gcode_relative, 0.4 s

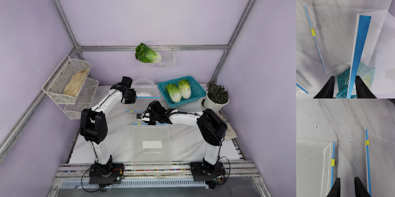R 307 81 94, 31 64 -71, 91 1 41, 21. L 434 153 169, 45 -24 -86, 88 -3 47, 33. Camera -162 52 874, 65 0 -76, -1 -100 -1

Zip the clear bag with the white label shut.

T1 G91 G1 X0.0 Y0.0 Z0.0 A0.0 B0.0 C0.0 S20.7
T2 G91 G1 X-25.8 Y2.6 Z-36.7 A0.3 B4.3 C0.4 S31.8
